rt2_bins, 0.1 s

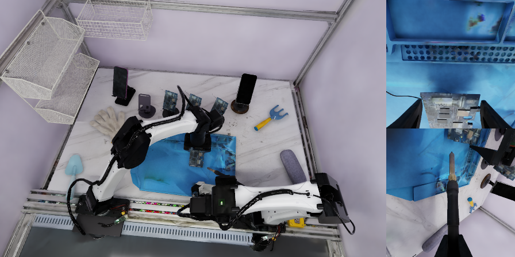R 106 -161 150, 70 -14 -70, 71 20 67, 11. L 262 -47 43, -3 -3 -100, -1 -100 3, 62. Camera -127 -37 889, 50 2 -86, 8 -100 3

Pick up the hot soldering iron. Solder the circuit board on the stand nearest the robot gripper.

0 128 128 128 128 128 128 255 128 128 128 128 129 128 97
